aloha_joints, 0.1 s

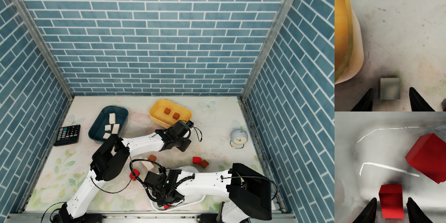R joints 70 87 46 -42 2 55, 92 -62 37, 7 10 -99, 26 -96 -8, 44. L joints -52 137 104 -17 -6 -7, 382 -160 40, 47 -43 -77, -68 -73 0, 52. Camera -133 -62 901, 64 -1 -77, 0 -100 1
[-0.907, 2.396, 1.811, -0.303, -0.100, -0.129, 0.56, 1.223, 1.518, 0.807, -0.734, 0.037, 0.968, 0.47]

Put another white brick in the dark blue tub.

[-0.904, 2.437, 1.814, -0.286, -0.095, -0.129, 0.56, 1.223, 1.527, 0.807, -0.735, 0.037, 0.968, 0.47]
